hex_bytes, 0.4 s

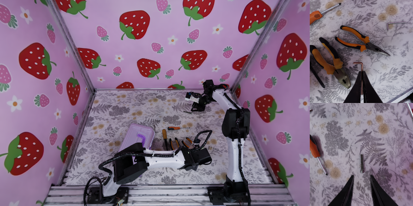R 260 809 623, -43 89 17, 35 -1 94, 37. L 188 832 287, 24 88 42, 87 0 -49, 4. Camera 880, 0 77 64, 100 1 0

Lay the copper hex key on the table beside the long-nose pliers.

79A8129587E58028319CA78B8128D27FE8027FFFFF
